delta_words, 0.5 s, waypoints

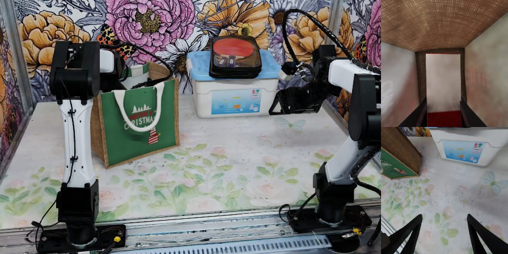R 267 546 1035, -50 70 51, 83 22 51, 81. L -171 627 1113, 37 89 26, 46 6 -89, 41. Camera 717, 0 50 86, 100 0 0

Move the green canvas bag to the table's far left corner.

R right 0 open 1 L open 17
